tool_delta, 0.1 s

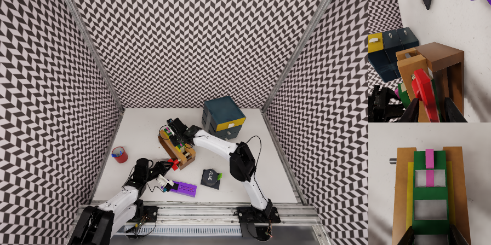R -61 774 496, -34 81 47, 80 -1 60, 38. L -84 814 338, 74 40 54, -40 91 -11, 29. Camera 901, -1 78 62, 100 1 0

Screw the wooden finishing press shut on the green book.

R499499502500500499482 L504499501501502499499
